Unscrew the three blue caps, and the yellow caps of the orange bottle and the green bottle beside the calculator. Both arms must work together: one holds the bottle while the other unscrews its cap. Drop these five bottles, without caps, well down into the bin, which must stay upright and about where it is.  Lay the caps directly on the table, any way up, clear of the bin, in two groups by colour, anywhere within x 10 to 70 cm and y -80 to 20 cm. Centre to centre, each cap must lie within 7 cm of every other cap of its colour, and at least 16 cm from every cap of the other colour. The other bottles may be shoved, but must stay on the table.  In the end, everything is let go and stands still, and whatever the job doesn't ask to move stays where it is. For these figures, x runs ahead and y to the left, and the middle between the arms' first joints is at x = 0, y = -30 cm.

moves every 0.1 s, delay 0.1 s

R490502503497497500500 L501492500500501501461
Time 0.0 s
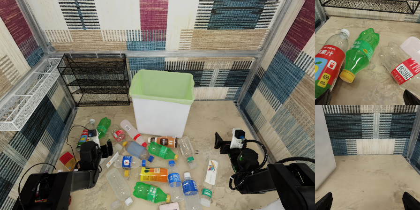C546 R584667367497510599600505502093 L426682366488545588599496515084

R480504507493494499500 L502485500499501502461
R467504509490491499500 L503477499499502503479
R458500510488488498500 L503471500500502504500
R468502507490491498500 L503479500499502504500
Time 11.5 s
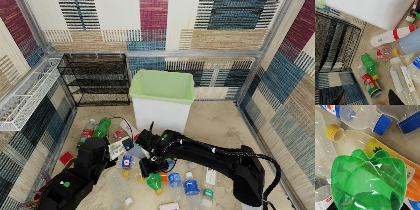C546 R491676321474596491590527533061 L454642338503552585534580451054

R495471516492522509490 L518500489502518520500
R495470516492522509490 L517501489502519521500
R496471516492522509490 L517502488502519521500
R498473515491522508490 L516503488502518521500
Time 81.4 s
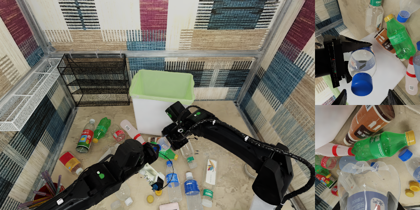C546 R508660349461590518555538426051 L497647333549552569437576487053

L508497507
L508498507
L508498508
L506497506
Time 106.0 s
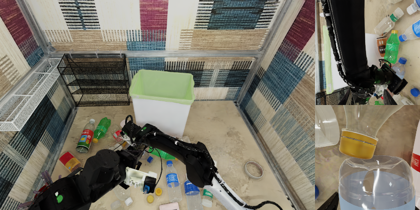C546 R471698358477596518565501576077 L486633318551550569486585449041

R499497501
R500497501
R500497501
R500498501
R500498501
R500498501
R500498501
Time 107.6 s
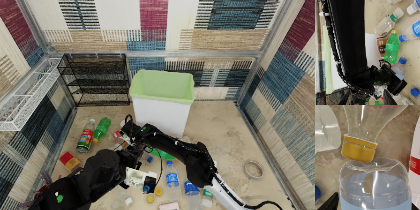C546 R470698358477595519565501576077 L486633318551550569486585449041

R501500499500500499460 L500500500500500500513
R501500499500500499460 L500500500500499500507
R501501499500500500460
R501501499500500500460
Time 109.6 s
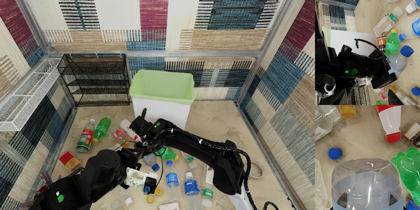C546 R486674343476596515591517539055 L486634318551551569481585452053

R515480495491527513490 L507504508507506508500
R514481496491527512490 L508505509508507509500
R515483499490527512490 L508506510509508510500
R515484502490527512490 L508506511510508510500
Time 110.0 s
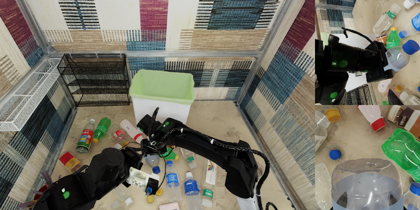C546 R490670341472595514595525516054 L488635320551551569472586457053

R516485505490527512490 L508508511510508510500
R516485507490527512490 L508509510510508511500
R515485507490527512490 L507512510509509511500
R515484507490527512490 L507513510509509512500
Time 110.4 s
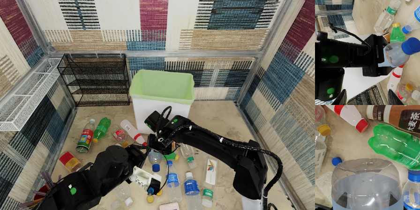C546 R496668344469594513594533488054 L490635323551550570461586467053

R515485506489526511490 L507513510509509512500
R516485506489526511490 L508514509509509512500
R517486505489526511490 L506512508509508511500
R518487503489525511490 L505512508508508510500
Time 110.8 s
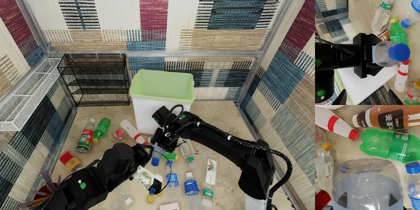C546 R500665347465593513584538461054 L492638326550551570449583477053

R511489501492518509490 L504510507506506507500
R509488501493516508490 L503511506504505506500
R508490501493515508490 L503511504503504505500
R509490501493515508490 L503511504502504505500
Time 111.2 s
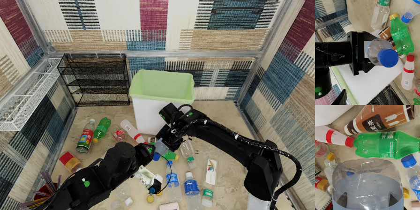C546 R504663348462592513572538442054 L493639327550550571443580484053

R508491501495512507490 L502511503502503504500
R508490501495511506490 L501511503502503504500
R507491501495510506490 L501511503502503504500
R508491500495511506490 L501511503501503504500
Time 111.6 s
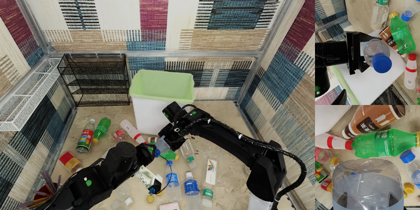C546 R506662349460591513564538433054 L493639328550549571441579486053

R508491500496510506490 L501511503501503503500
R507491499496508505490 L501511503500502503500
R504492499498505504490 L501510502500502502500
R502494499498503504490 L501510501
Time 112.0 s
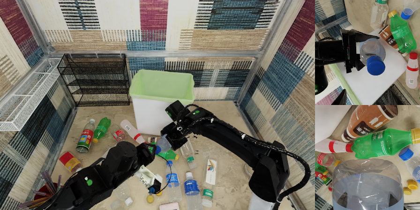C546 R507661349459590513557537427054 L493640328549550571439578488053

R502494498499502503490 L501510501
R502494498499501503490 L501508501
R502494498 L501505500
R502495499
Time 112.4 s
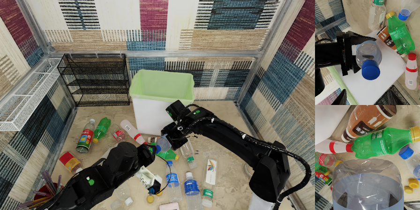C546 R508660349457590513556537426054 L494642329550551571438578488053

R501497499
hold
hold
hold
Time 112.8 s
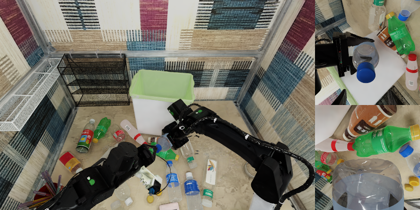C546 R508659349456589512555537425054 L494642329550550570438578488053

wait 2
L504503505
L508506510
L511508512
L510507512
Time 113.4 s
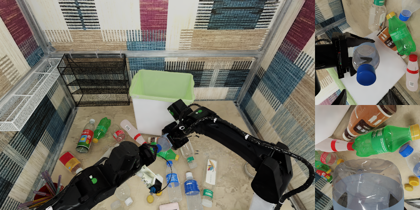C546 R508659349456589512555537425054 L495644331549551570438577488053

L507502508
L506500507
L506501507
L506503507
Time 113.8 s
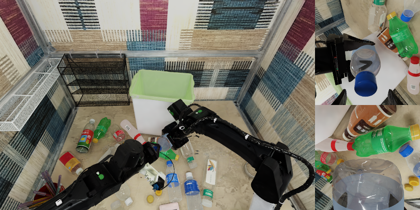C546 R508659349456589512555537425054 L497645333550551570438577488053

L506504508
L506504507
L505502506
L503501504
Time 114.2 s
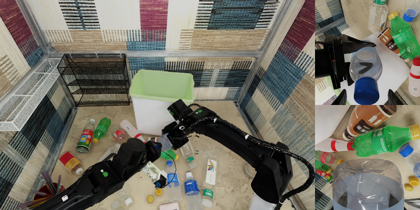C546 R508659349456589512555537425054 L499646335550551570438577488053

L501500502
hold
hold
hold
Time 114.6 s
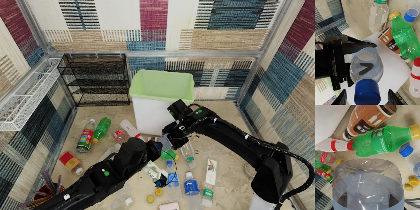C546 R508659349456589512555537425054 L499646335550550570438578488053

L501500501500500500460
L501501501500500500460
L500501501500500501465
L500500500500500500471
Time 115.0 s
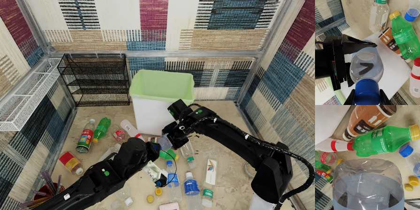C546 R508659349456589512555537425054 L499646335550550571438578488030

L500500500500500500471
L500500500500500501471
L500500500487489484490
L500500500475477468490
L500500500463467454490
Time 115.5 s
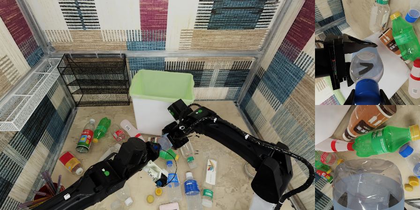C546 R508659349456589512555537425054 L499646335550551570446582479030

L500500500457461446490
L500500500455458442490
L500499500454457441490
L500499500453456440490
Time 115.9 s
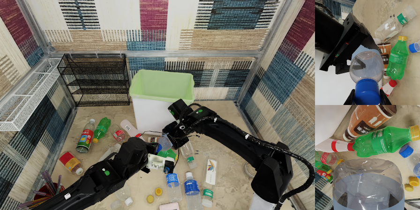C546 R508659349456589513555538425054 L500646335550552569506577437030

L500498500453456440490
L500498500453456439490
R500501498 L500497500453455439490
R498501496 L500497500453455440490
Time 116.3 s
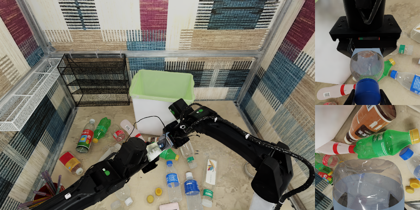C546 R509659351458589515554538425054 L501646335552553567571516432030

R496501495 L499497501453455440490
R496501495 L499497501466467456490
R496500495 L499498501479478473490
R496500495 L498497501490487486490
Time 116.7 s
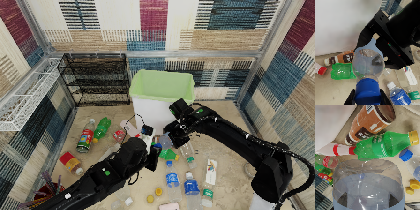C546 R510659351458589515554538425054 L501645335554553566584468457030

R496500495 L498498502495492493490
R496500495 L497498502498495496490
R496500495 L497498502499496498490
R496500495 L498498502500497499490
